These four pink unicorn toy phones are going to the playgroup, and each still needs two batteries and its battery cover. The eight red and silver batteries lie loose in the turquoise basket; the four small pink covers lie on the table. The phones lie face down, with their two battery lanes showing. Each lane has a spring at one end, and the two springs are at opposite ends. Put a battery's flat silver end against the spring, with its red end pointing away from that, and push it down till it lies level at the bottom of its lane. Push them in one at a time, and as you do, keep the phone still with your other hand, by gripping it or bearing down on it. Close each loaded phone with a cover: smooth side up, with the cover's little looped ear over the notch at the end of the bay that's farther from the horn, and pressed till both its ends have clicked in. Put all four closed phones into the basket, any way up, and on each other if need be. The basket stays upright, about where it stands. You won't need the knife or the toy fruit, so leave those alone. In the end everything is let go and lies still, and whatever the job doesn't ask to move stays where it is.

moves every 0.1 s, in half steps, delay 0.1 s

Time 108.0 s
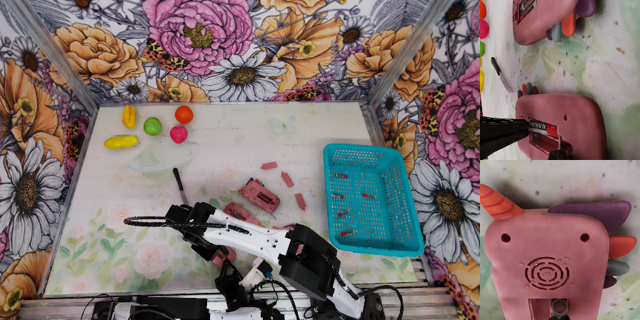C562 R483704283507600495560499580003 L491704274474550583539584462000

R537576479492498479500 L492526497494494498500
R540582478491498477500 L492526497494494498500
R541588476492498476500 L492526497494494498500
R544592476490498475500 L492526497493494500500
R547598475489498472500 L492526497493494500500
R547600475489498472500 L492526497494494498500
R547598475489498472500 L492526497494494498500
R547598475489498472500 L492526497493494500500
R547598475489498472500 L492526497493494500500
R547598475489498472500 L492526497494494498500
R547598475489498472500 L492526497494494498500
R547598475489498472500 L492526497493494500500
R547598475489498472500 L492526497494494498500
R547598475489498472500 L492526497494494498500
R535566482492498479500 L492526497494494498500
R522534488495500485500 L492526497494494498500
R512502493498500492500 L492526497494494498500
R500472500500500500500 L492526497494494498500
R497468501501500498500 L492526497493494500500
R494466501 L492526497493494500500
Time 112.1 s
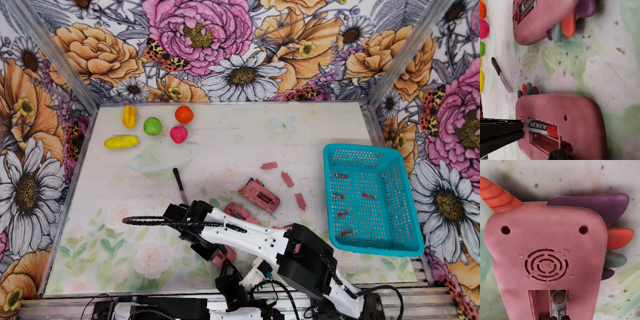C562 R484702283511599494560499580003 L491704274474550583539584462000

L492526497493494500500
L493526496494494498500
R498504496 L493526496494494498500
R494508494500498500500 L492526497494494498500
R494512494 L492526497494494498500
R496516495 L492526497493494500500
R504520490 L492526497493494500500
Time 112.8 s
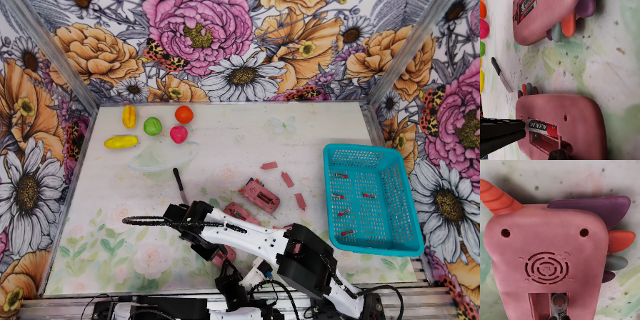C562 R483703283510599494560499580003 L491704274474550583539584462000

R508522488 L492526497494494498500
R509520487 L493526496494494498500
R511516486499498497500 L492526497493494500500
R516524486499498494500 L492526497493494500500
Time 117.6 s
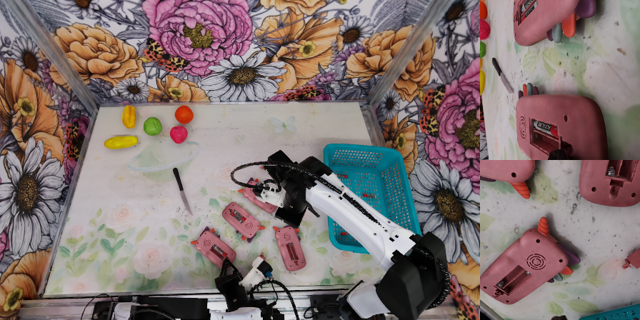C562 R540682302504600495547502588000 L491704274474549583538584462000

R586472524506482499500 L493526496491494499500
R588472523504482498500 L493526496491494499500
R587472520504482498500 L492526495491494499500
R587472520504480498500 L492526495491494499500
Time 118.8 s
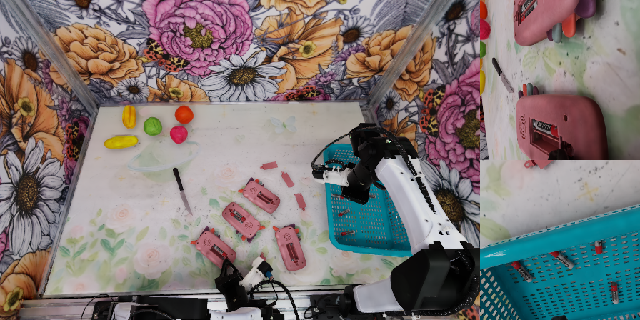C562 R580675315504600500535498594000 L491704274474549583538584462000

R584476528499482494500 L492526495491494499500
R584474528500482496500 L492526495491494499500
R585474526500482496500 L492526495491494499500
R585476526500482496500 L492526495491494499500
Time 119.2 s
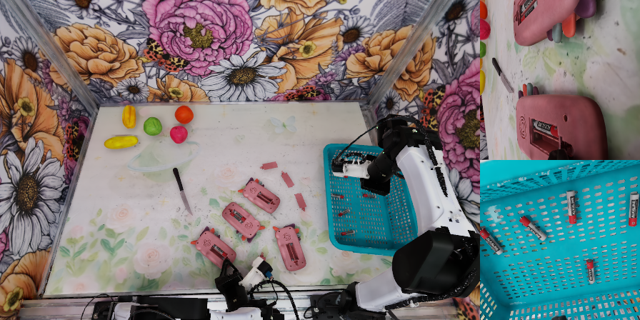C562 R595673321505600501530497595000 L491704274474549583538584462000

R584486525499482494500 L492526495491494499500
R582494524499482494500 L493526496491494499500
R574516521497482493500 L493526496491494499500
R568532520497482493500 L492526495491494499500
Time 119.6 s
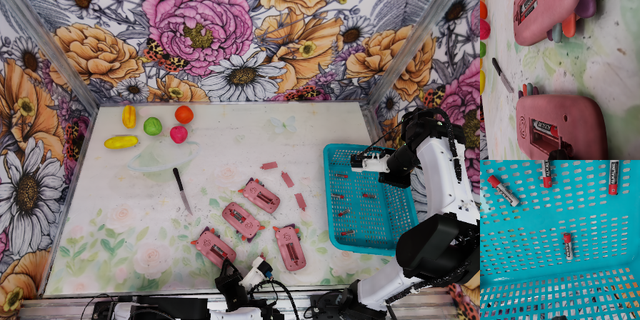C562 R606673325505600501525497597000 L491704274474549583538584462000

R552552519499482494500 L492526495491494499500
R540566519500482493500 L492526495491494499500
R526574512499484494500 L492528495491494499500
R518570509499488494500 L493526496491494499500
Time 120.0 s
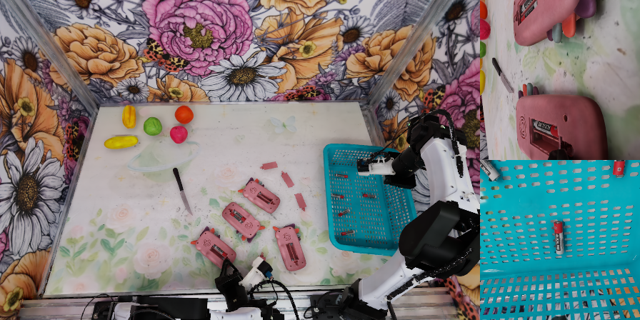C562 R613684326505600499516500599000 L491704274474549583538584462000

R515558510502492494500 L492526495491494499500
R514534511502496494500 L492526495491494499500
R513528509502496494500 L492526495491494499500
R512526508500498496500 L492526495491494499500
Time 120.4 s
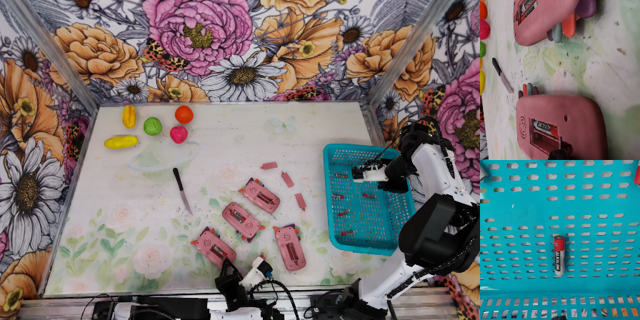C562 R614691327506600500512500599000 L491704274474549583538584462000

R511528502 L492526495491494499500
R510526499498498496500 L492526495491494499500
R508524498 L493526496491494499500
R508520498 L493526496492494497500
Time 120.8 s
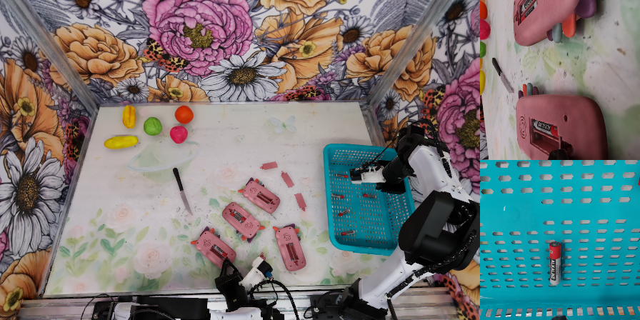C562 R614695328506600500511499599000 L491704274474549583538584462000

R508520498 L493526496491494499500
R508520498496498495500 L492526495491494499500
R507518497 L492526495491494499500
R507514497 L492526495491494499500
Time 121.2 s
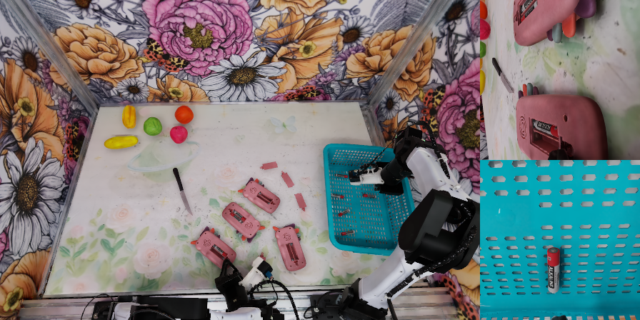C562 R614697328506600500510499599000 L491704274474549583538584462000

R508508495 L492526495491494499500
R508506495 L493526496491494499500
R506504494 L492526495491494499500
R504504493 L492526495491494499500
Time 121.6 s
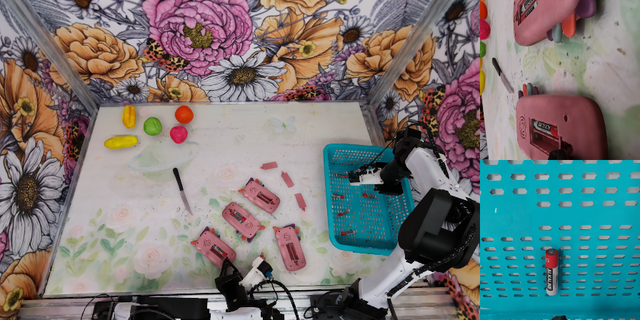C562 R614698328507600500510499599000 L491704274474549583538584462000

R503504495 L493526496491494499500
R503504495 L492526495491494499500
L492526495491494499500
L493526496491494499500
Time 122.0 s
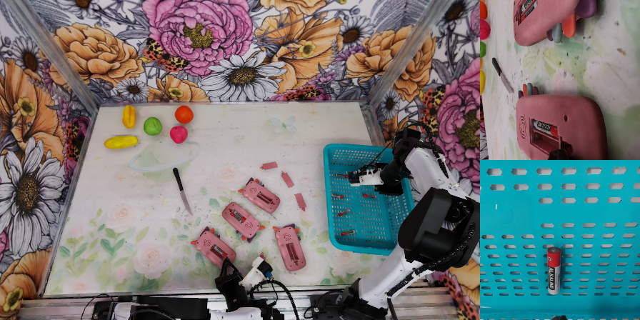C562 R615698327508600499510500599000 L491704274474549583538584462000

L492526495491494499500
L493526496491494499500
R502512497502502501524 L492526495491494499500
R504526493502504501524 L492526495492494497500
R506536494502504501517 L493526496492494497500
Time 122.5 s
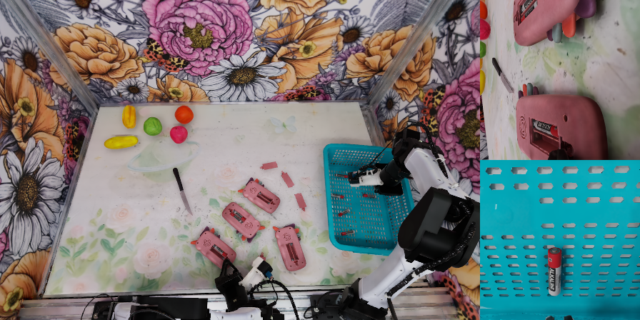C562 R615700327508600499510500599015 L491704274474549583538584462000

R507534500 L493526496491494499500
R508528505 L492526495491494499500
R506524506 L492526495491494499500
R506518506 L492526495491494499500
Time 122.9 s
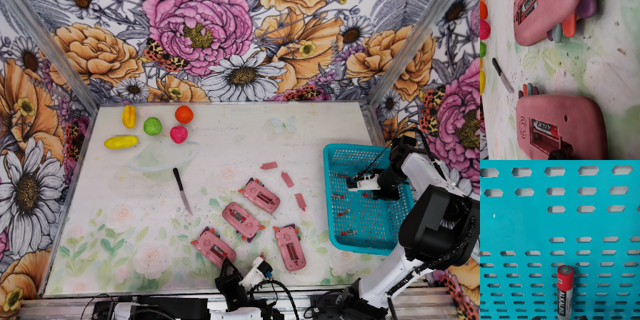C562 R616705325508600498511501599023 L490704274474549583538584462000

R504516505 L492526495491494499500
R504516505 L492526495491494499500
R503518502 L492526495491494499500
R503516502 L492526495491494499500
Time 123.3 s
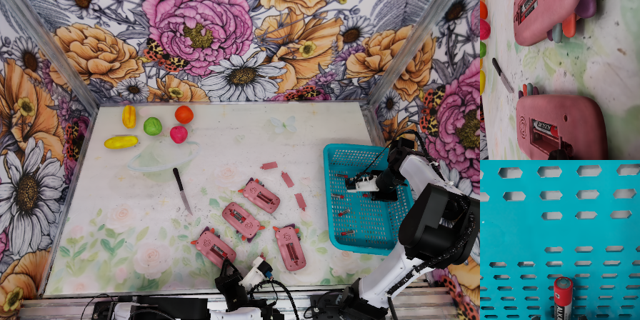C562 R616708326508600499512500599023 L490704274474549583538584462000

R503510502 L492526495491494499500
R504504505 L493526496491494499500
R502502504 L492526495491494499500
L492526495491494499500
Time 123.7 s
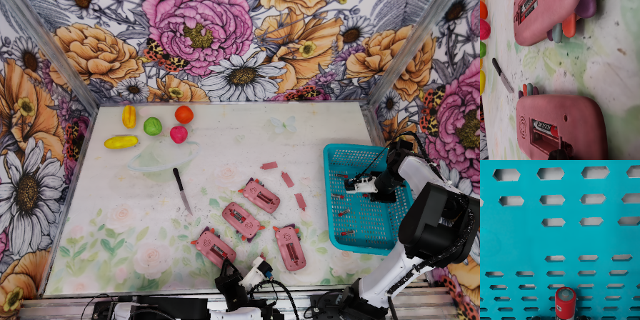C562 R616709325508600499512501599023 L490704275474549583538584462000

L492526495491494499500
L492526495491494499500
L492526495491494499500
L492526495491494499500
L492526495491494499500
R503500502500502500476 L492526495491494499500
R502500501500502500476 L492526495491494499500
R499500497497502501491 L492526495491494499500
R498500499497500501491 L492526495491494499500
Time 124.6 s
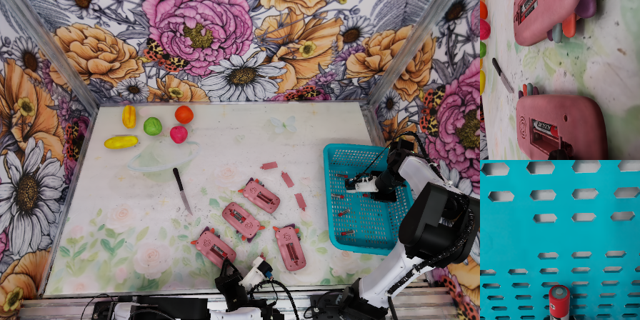C562 R616709326508600500512499599009 L490704275474549583538584462000

R498500499497500501491 L493526496491494499500
L493526496491494499500
L492526495491494499500
L492528495491494499500
L492526495491494499500
L492526495491494499500
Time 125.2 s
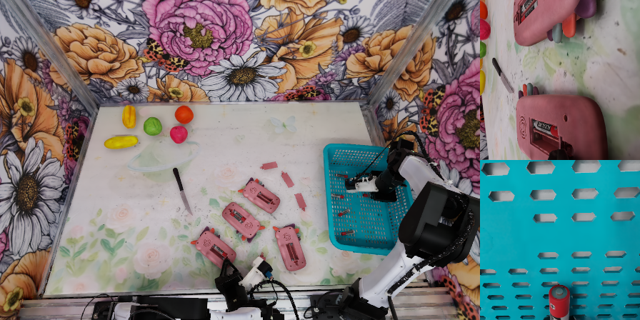C562 R616709326508600499512500599009 L490704275474549583538584462000

L492526495491494499500
L492526495491494499500
L493526496491494499500
R501486498 L492526495491494499500
R501470498 L492526495491494499500
R499426497 L492528495491494499500
R501384503 L492526495491494499500
R500350504507500497491 L492526495491494499500
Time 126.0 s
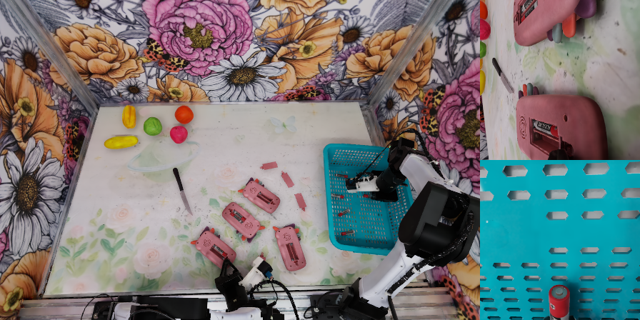C562 R616707326507600496512503599009 L490704275474549583538584462000

R496330500507500497491 L492526495491494499500
R470338481506504499491 L492526495491494499500
R448354467503506499491 L492526495491494499500
R423394453502508501491 L493526496491494499500
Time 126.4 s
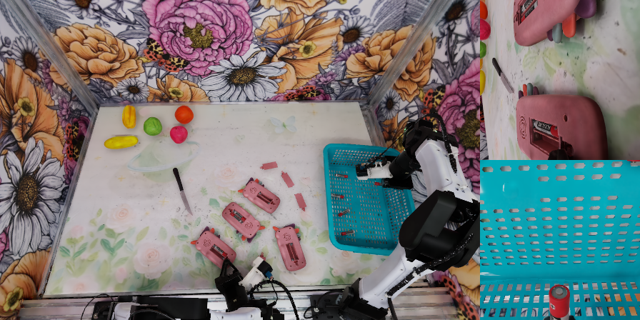C562 R616687328508600498513501599009 L490704275474549583538584462000

R413422454502508501491 L492526495491494499500
R412446456503510499491 L492526495491494499500
R413466454503512499491 L492526495491494499500
R413480454504514500491 L492526495491494499500
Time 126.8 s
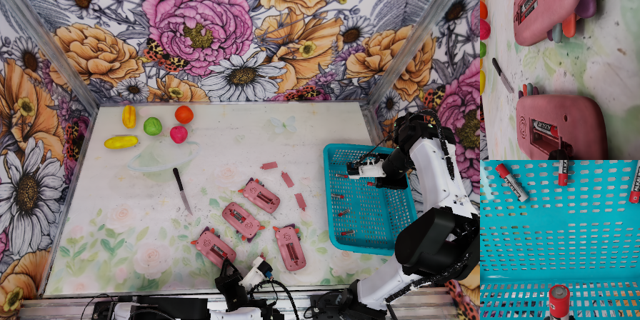C562 R603678323507600496515503599009 L490704275474549583538584462000

R415482458507516500491 L492526495491494499500
R418482462509516501491 L493526496491494499500
R417480466510516499491 L492526495491494499500
R416484468509516501491 L492526495491494499500
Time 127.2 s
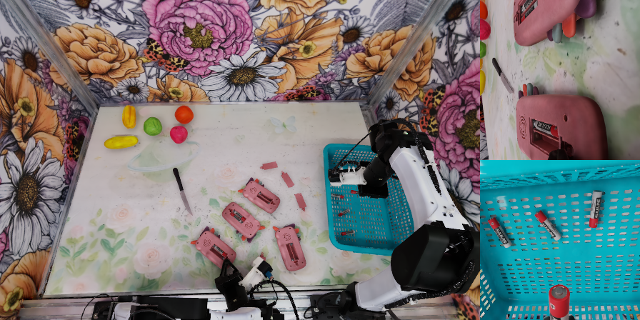C562 R590678316507599493519506598009 L490704275474549583538584462000

R414486467511516502491 L492526495491494499500
R416486465510518504491 L492526495491494499500
R416486465510518504491 L492526495491494499500
R413486466511518505491 L492526495491494499500
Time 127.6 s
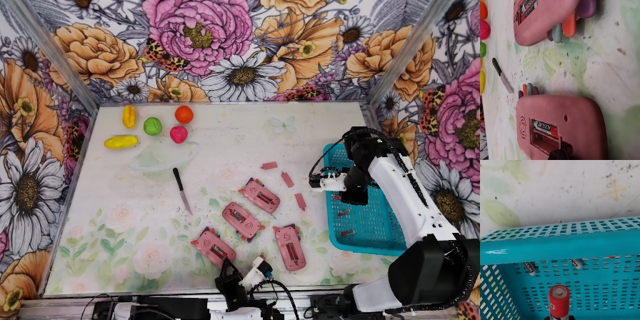C562 R576678312509599493523505597009 L490704275474549583538584462000

R412490463508518505491 L492526495491494499500
R413490461507518507491 L492526495491494499500
R414490464509520508491 L492526495491494499500
R415490462509520508491 L492526495491494499500
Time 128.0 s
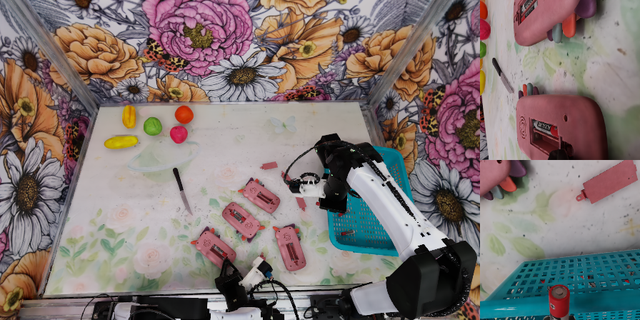C562 R563679307509599493527504596009 L490704275474549583538584462000

R413490461509520508491 L492526495491494499500
R414488464508520510491 L492526495491494499500
R414490464506520509491 L493526496491494499500
R413492466506520509491 L492526495491494499500
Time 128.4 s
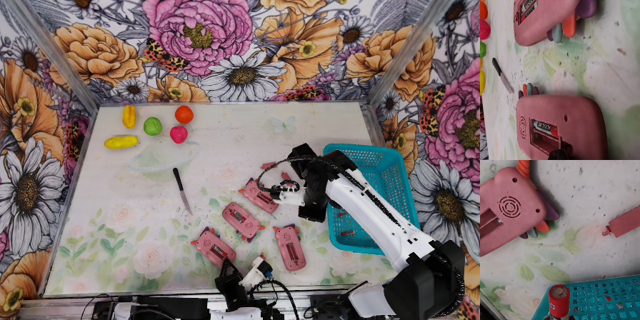C562 R548680300510599493532503595009 L490704275474549583538584462000

R412492467506520509491 L492526495491494499500
R410494471505520508491 L492526495491494499500
R406494476506520509491 L492526495491494499500
R404490476505520510491 L492526495491494499500
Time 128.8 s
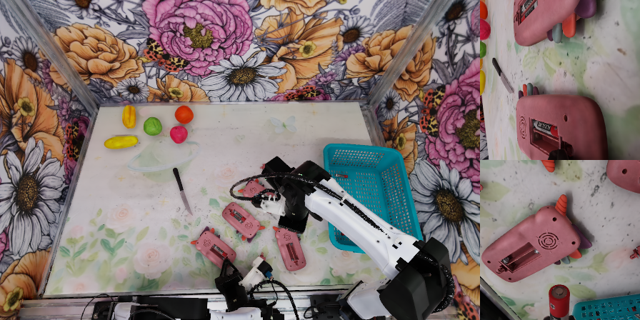C562 R537681295511599493536503593009 L490704275474549583538584462000

R405490475505520510491 L492526495491494499500
R404488476505518510491 L492526495491494499500
R405490475505518510491 L492526495491494499500
R404490472502518511491 L492526495491494499500
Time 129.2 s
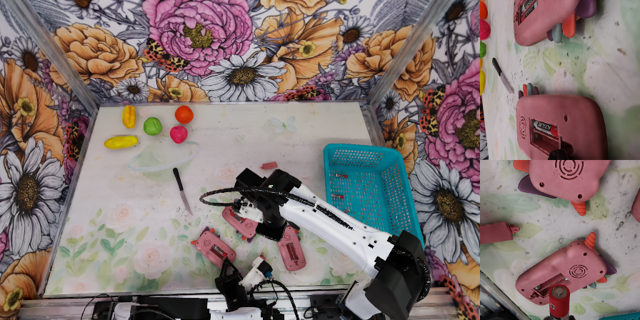C562 R521682290511599494541501591009 L490704275474549583538584462000

R405490470502518511491 L492526495491494499500
R405488470502518511491 L492526495491494499500
R407488467501518510491 L492526495491494499500
R408488465500518507491 L492526495491494499500
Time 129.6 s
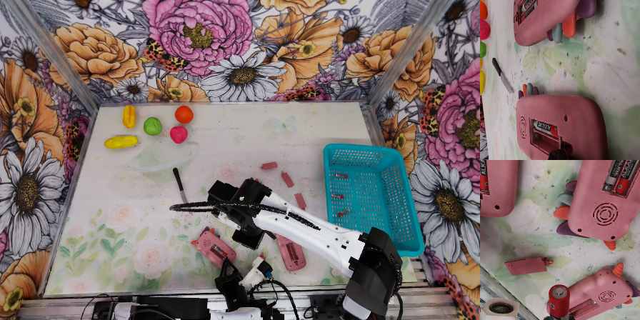C562 R507684286511599494546500589009 L490704275474549583538584462000

R410490466500516507491 L492526495491494499500
R413498466500516507491 L492526495491494499500
R417506466498518506491 L493526496491494499500
R442500475498514506491 L492526495491494499500
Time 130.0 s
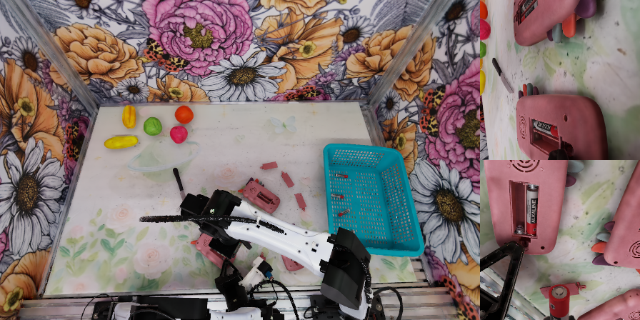C562 R496686281511599494550499586009 L490704275474549583538584462000

R452510482498514503491 L492526495491494499500
R462514485498512503491 L492528495491494499500
R459518486500512504491 L492526495491494499500
R466510486498508506491 L492526495491494499500
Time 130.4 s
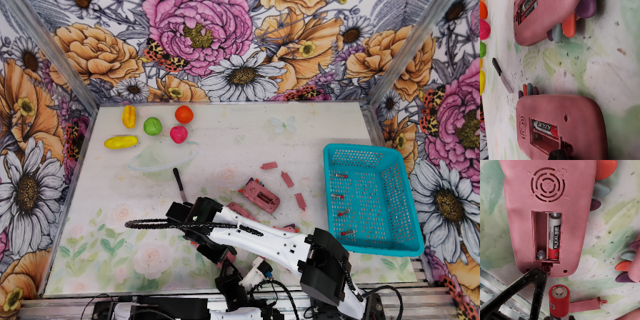C562 R490692279515599492556498583009 L490704275474549583538584462000

R471506489500506507491 L492526495491494499500
R473502497501506510491 L492526495491494499500
R475504498501504510491 L492526495491494499500
R475506498501504510491 L492526495491494499500
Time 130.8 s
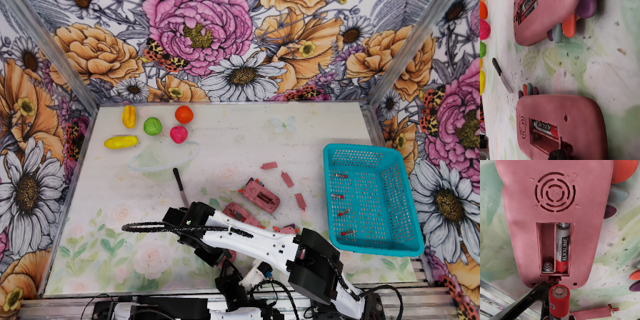C562 R489695278517598491558497581009 L490704275474549583538584462000

R476506497501502510491 L492526495491494499500
R479504496501502510491 L492526495491494499500
R482506495500502507491 L492526495491494499500
R484508495500502507491 L492526495491494499500
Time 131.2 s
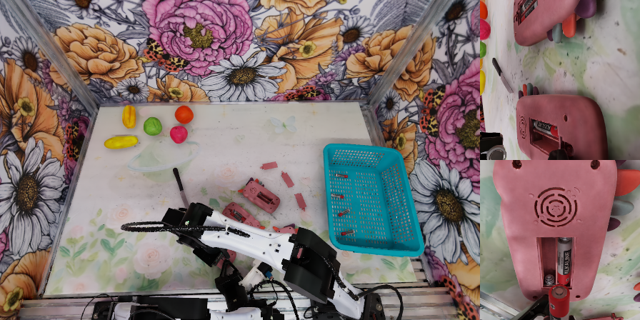C562 R487697278517598491559497580009 L490704275474549583538584462000

R487508494 L492526495491494499500
R488504492500500507491 L492526495491494499500
R488500492498500506491 L492526495491494499500
R488496492498500506491 L492526495491494499500
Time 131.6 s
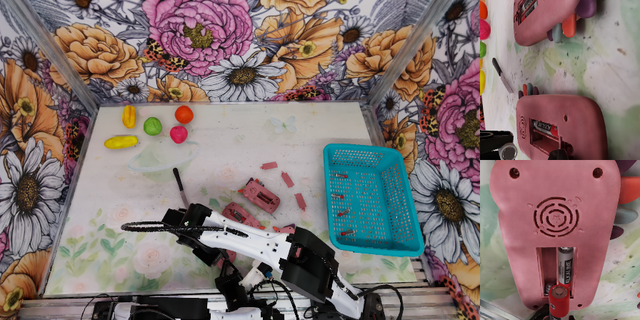C562 R487699278517598491560497580009 L490704275474549583538584462000

R490496494498500506491 L493526496491494499500
R488492492500500507491 L492526495491494499500
R488492492500500507491 L492526495491494499500
R490490494500500507491 L492526495491494499500
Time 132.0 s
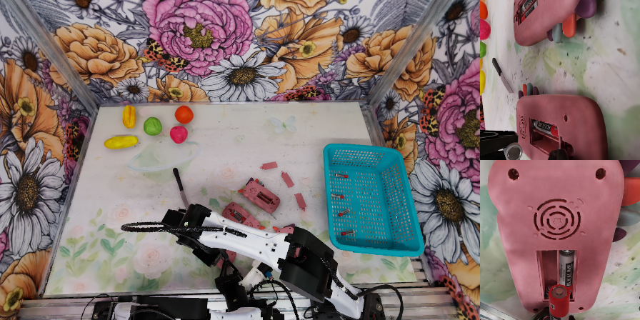C562 R487699278517598491560497580009 L490704275474549583538584462000

R493490496498500506491 L492526495491494499500
R497490498 L492526495491494499500
R498490499 L492526495491494499500
R499490502 L492526495491494499500
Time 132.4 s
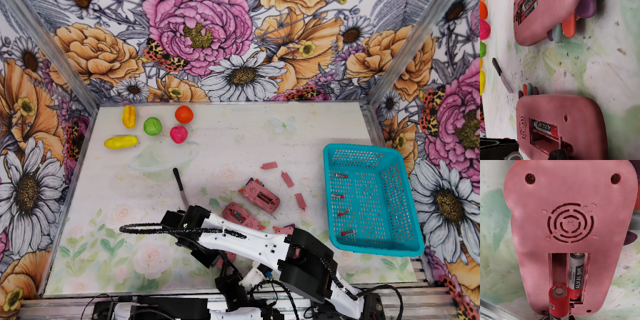C562 R486700277516598490560498580009 L490704275474549583538584462000

R501490503 L492526495491494499500
R501490503 L492526495491494499500
R501490503 L492526495491494499500
R499492502 L492526495491494499500
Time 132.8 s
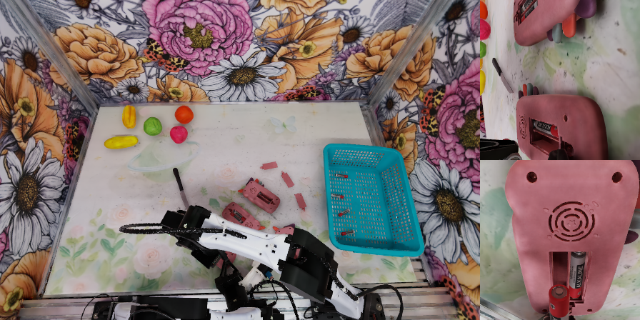C562 R486699277515598490560499580009 L490704275474549583538584462000

R499496502 L492526495491494499500
L492526495491494499500
L492526495491494499500
L492526495491494499500
R500506500 L492526495491494499500
R500514500 L492526495491494499500
R500520500 L492526495491494499500
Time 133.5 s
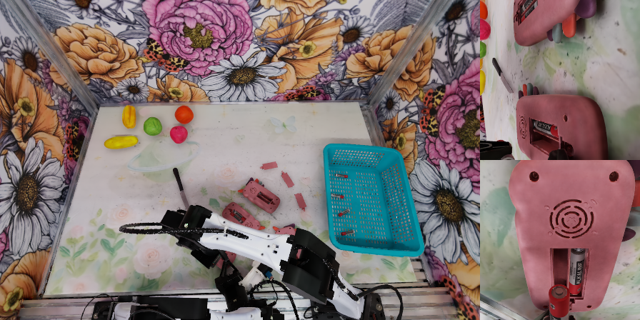C562 R486698277514599491560499580009 L490704275474549583538584462000

R502524501 L492526495491494499500
R500524500 L492526495491494499500
R499526502 L492526495491494499500
R497520501502502501491 L492526495491494499500
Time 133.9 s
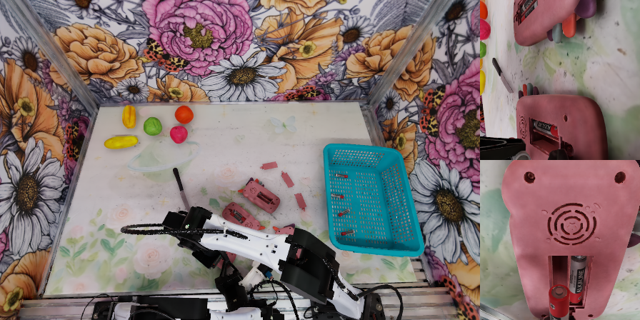C562 R486701277514598491560499580009 L490704275474549583538584462000

R497520501 L492526495491494499500
R497520501 L492526495491494499500
R499516502 L492526495491494499500
R499512502 L492526495491494499500
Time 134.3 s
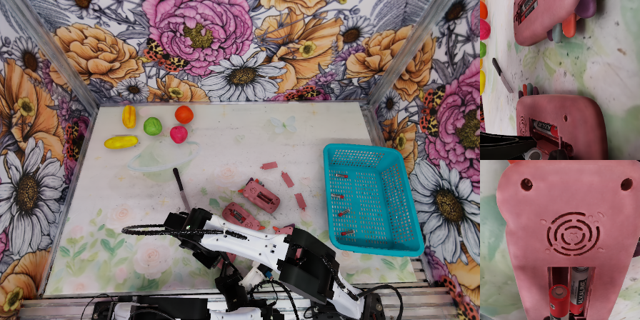C562 R486703277514599491560499580009 L490704275474549583538584462000

R501510503 L492526495491494499500
R502510501 L492526495491494499500
R502510501 L492526495491494499500
R503510499 L492526495491494499500
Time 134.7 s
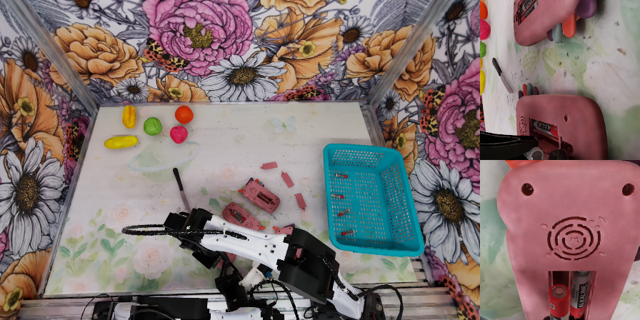C562 R486703277513599491560499580009 L490704275474549583538584462000

R502508501 L492526495491494499500
R502506501 L492526495491494499500
R502504501 L492526495491494499500
R500504500 L492526495491494499500
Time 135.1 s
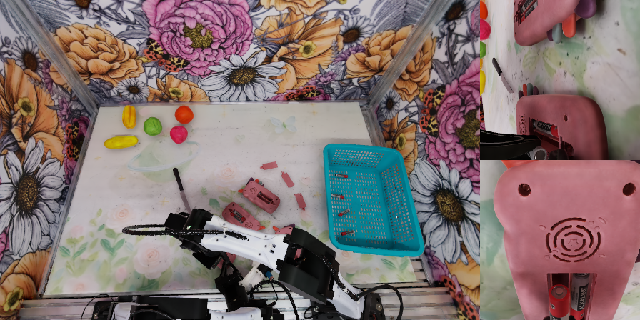C562 R486704277513599491561499580009 L490704275474549583538584462000

R500504500 L492526495491494499500
R502504501 L492526495491494499500
R502504501 L492526495491494499500
R500504500 L492526495491494499500
R500504500 L492526495491494499500
R500504500 L492526495491494499500
L492526495491494499500
L492526495491494499500
L492526495491494499500
L492526495491494499500
L492526495491494499500
L492526495491494499500
L492526495491494499500
L492526495491494499500
L492526495491494499500
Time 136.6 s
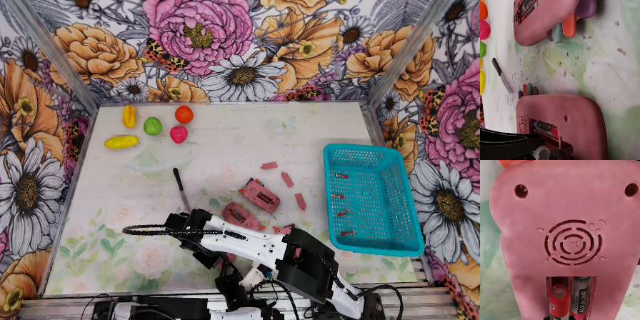C562 R486704277514599491561499579009 L490704275474549583538584462000

L492526495491494499500
R500498500500500500514 L492526495491494499500
R500498500500500500511 L492526495491494499500
R500498500500500500509 L492526495491494499500
L492526495491494499500
L492526495491494499500
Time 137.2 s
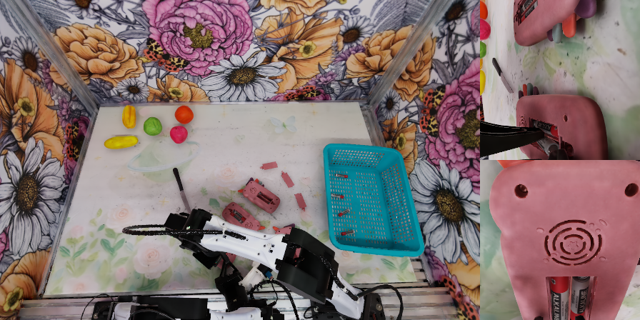C562 R486704277514599491561499579020 L490704275474549583538584462000

L492526495491494499500
R500494500502498504500 L492526495491494499500
R500488500504498505500 L492526495491494499500
R501486498505498508500 L492526495491494499500
R501484498506498509500 L492526495491494499500
R501482498506498509500 L492526495491494499500
R501482498506498509500 L492526495491494499500
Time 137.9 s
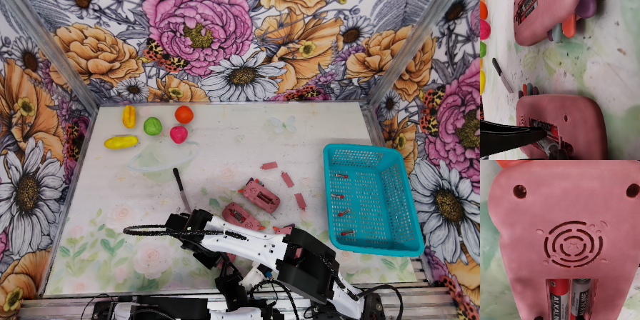C562 R486705277513599491561499579020 L490704275474549583538584462000

R500482500506498506500 L492526495491494499500
R500482500506498506500 L492526495491494499500
R500482500506498506500 L492526495491494499500
R498482499504500505500 L492526495491494499500
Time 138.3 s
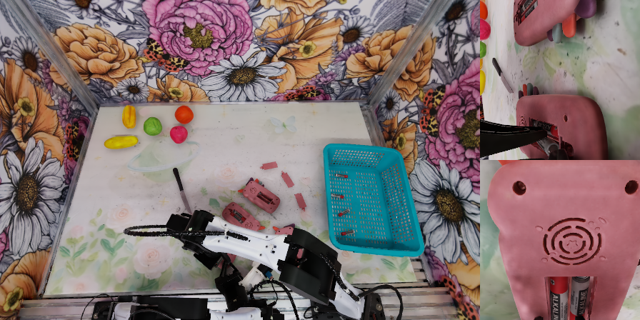C562 R486704277512599492560499580020 L490704275474549583538584462000

R497484501504500505500 L492526495491494499500
R497492501 L492526495491494499500
L492526495491494499500
L492526495491494499500
